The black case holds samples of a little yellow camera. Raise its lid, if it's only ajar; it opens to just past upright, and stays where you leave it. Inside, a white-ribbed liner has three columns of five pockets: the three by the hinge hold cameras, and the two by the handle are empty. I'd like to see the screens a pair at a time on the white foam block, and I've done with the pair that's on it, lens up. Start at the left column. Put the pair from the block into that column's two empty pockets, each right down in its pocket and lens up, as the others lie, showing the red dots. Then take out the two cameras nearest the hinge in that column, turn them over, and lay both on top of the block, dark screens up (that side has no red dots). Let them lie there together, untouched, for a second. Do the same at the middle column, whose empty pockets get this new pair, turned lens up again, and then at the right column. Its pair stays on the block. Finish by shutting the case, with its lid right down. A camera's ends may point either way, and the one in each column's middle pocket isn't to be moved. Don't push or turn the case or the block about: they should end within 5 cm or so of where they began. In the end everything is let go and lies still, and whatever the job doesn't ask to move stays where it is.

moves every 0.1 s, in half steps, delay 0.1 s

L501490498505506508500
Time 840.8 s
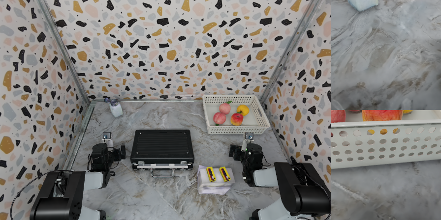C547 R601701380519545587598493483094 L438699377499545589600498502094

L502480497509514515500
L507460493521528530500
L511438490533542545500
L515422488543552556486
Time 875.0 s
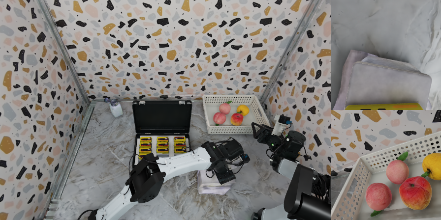C547 R611669389477518596590542513059 L570697339542590510525500403060

hold
hold
L500480500
L500460500
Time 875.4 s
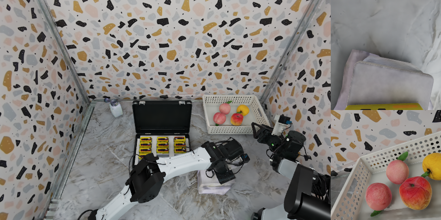C547 R611669389477518596590542513059 L569697340542590511525500403060

L472440503501488498490
L440426505501476498490
L389442508500458500490
L362434519502442494490
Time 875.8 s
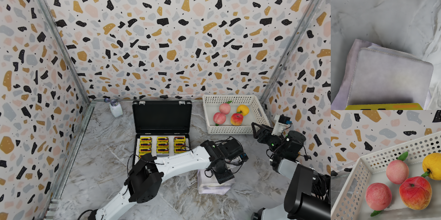C547 R611669389477518596590542513059 L564695339537592512530500405060

L351438533507432488490
L358448545511426483490
L362466545512426484490
L363478541511426486490
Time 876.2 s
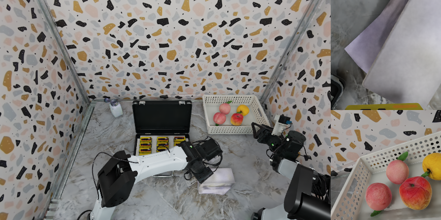C547 R611669389477518596590542513059 L536692341528593524561502421060

L359482539510426488490
L358482538511426486490
L355482538512426489490
L352486536512426489490
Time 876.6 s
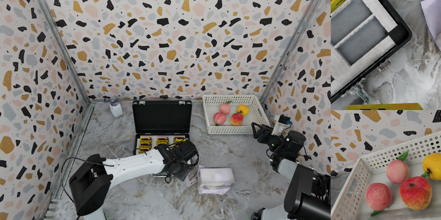C547 R611669389477518596590542513059 L515694344520593532582502443060

L357494535513430491490
L358500533511432493490
L375504532510440495490
L390508532510446495490
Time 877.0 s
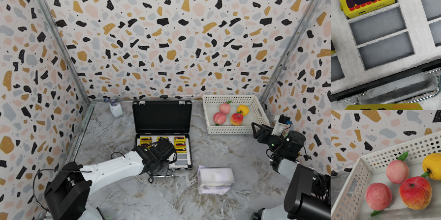C547 R611669389477518596590542513059 L492696348507592539597503475060

L412512530510458495490
L430514529509466496490
L455512526509478496490
L472508525509486496490
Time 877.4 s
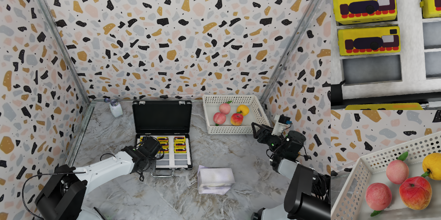C547 R611669389477518596590542513059 L478701351499592540600503497060

L485502519509492496490
L490500512508494498490
L491500506506496499490
L491500504
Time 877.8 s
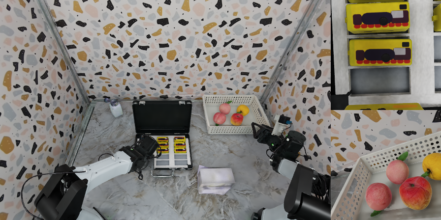C547 R611669389477518596590542513059 L477701354499591542600501500060

L489500502
L489500502
L490498501
L494496501
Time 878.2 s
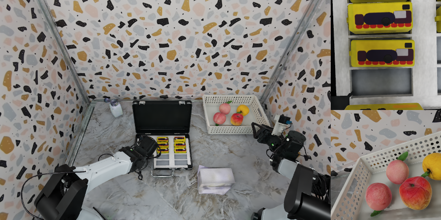C547 R611669389477518596590542513059 L476702354499590543600501501060

L498492503
L499492502
L499494502
L500494500
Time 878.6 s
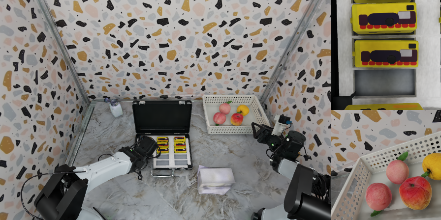C547 R611669389477518596590542513059 L476702354498590543600501502060

hold
hold
hold
hold
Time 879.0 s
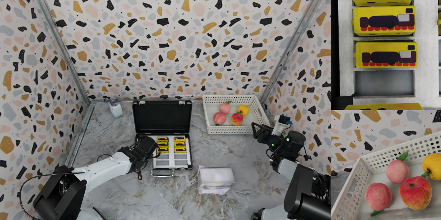C547 R611669389477518596590542513059 L476701354499590544600501502060

L504514524504502498490
L507528549510502495490
L506536546507502497490
L508540529500506500490
L511530512496508502490
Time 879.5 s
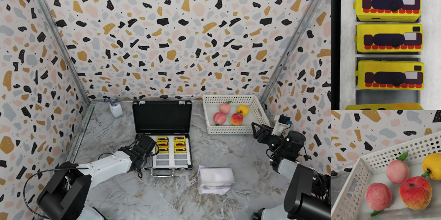C547 R611669389477518596590542513059 L475704359499588547600499505060

L510522504496508502490
L509518501494506501490
L507516500494506501490
L507516497494506501490
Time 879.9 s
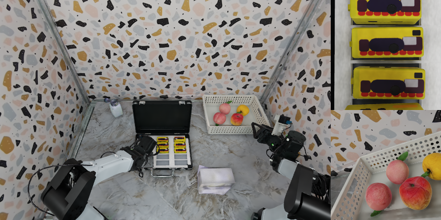C547 R611669389477518596590542513059 L475706360499588547600500504060

L508514498496506500490
L507514500496506500490
L507516497494506501490
L505514496494504501490
L504508498
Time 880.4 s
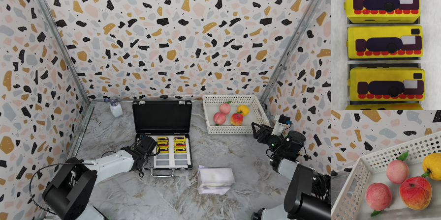C547 R611669389477518596590542513059 L476707360499589546600500503060

L503502499
hold
L502504501
L500506500499500502490
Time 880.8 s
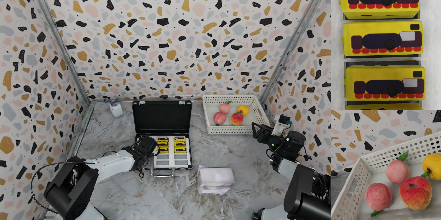C547 R611669389477518596590542513059 L476708359499590545600500502060

L498510499
L498512496496500502490
L498512496
L498514496495500504490
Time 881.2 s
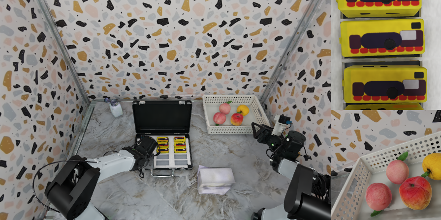C547 R611669389477518596590542513059 L476710359499590544600501501060

L498510496
L498506499
hold
hold
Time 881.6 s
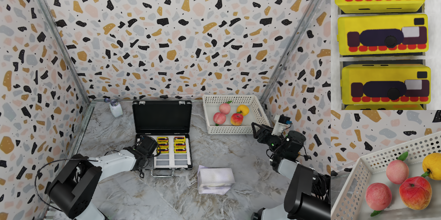C547 R611669389477518596590542513059 L476711359498590543600501501060

L498502499499500502514
L498502499499500502514
L498502499499500502511
L507504497
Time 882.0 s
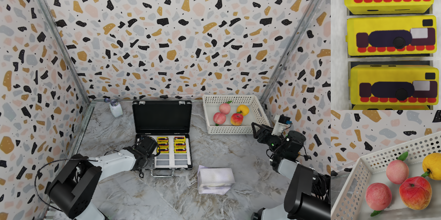C547 R611669389477518596590542513059 L475711359496590543600503502071

L507504497
L506502499
L504482498
L505464496500500496500
L504428509510500495510
L497396524521498497510
L494406558537498497506
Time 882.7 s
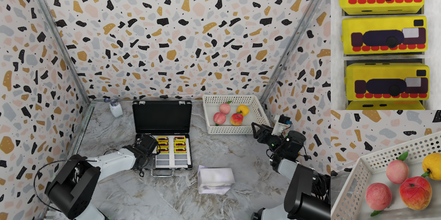C547 R611669389477518596590542513059 L476707359498591542600501501078

L490434586547496501500
L486482586539496506500
L482510581531494508500
L483520560519494507500
